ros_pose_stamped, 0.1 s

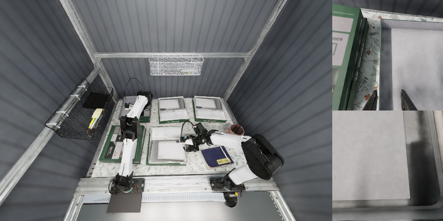R 227 -81 30, -2 56 -82, 100 -2 -4, 50. L 473 318 119, 4 63 -78, 99 6 9, 29. Camera -46 68 798, 63 0 -78, -1 -100 -1
right_pose: {position: {x: 0.2273, y: -0.0811, z: 0.0297}, orientation: {x: -0.688, y: -0.663, z: -0.198, w: 0.220}}
right_gripper: {position: 0.0499}
left_pose: {position: {x: 0.4730, y: 0.3176, z: 0.1190}, orientation: {x: -0.636, y: -0.696, z: -0.259, w: 0.209}}
left_gripper: {position: 0.0291}

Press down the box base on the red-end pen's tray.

right_pose: {position: {x: 0.2369, y: -0.0765, z: 0.0316}, orientation: {x: -0.685, y: -0.660, z: -0.216, w: 0.219}}
right_gripper: {position: 0.0505}
left_pose: {position: {x: 0.4637, y: 0.3193, z: 0.1211}, orientation: {x: -0.642, y: -0.687, z: -0.246, w: 0.236}}
left_gripper: {position: 0.0297}
